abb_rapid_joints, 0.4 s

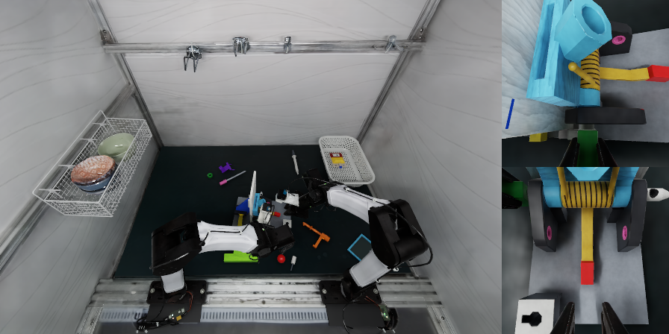R joints 20 93 54 -33 -32 -56, 284 -107 79, 8 60 -80, 99 -14 0, 21. L joints -72 101 61 -37 -44 -52, 220 17 79, 72 8 -69, -14 -96 -25, 16. Camera -134 37 862, 65 1 -76, 0 -100 -1
T_ROB_R: MoveAbsJ [20.4,93.0,54.5,-32.8,-32.1,-56.3], vmax, fine, tool0;
T_ROB_R: g_MoveTo 21.5;
T_ROB_L: MoveAbsJ [-72.1,101.4,61.4,-37.4,-44.3,-52.4], vmax, fine, tool0;
T_ROB_L: g_MoveTo 15.8;

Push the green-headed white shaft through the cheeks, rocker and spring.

T_ROB_R: g_MoveTo 20.4;
T_ROB_L: MoveAbsJ [-71.3,101.9,61.3,-35.7,-44.3,-50.8], vmax, fine, tool0;
T_ROB_L: g_MoveTo 0.0;
